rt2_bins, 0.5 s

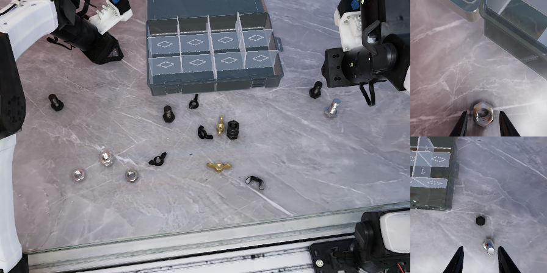R 327 -308 134, 58 -1 -82, 0 -100 0, 40. L 530 134 24, 28 -42 -86, -82 -57 0, 39. Camera -101 6 706, 48 -7 -87, -14 -99 0

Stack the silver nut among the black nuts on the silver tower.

0 128 128 128 128 128 128 147 129 128 128 128 128 128 147
